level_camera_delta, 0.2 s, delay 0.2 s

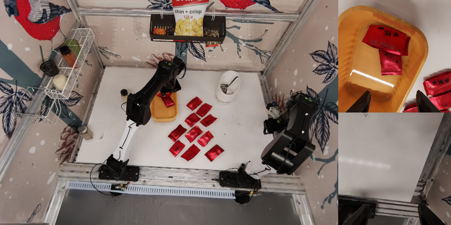R 505 816 371, 0 100 -1, 99 1 12, 61. L 3 849 633, -2 98 17, 92 -5 39, 59. Camera 974, 0 86 51, 100 0 0

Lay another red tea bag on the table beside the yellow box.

R500500500500500500499 L499538499490497502501
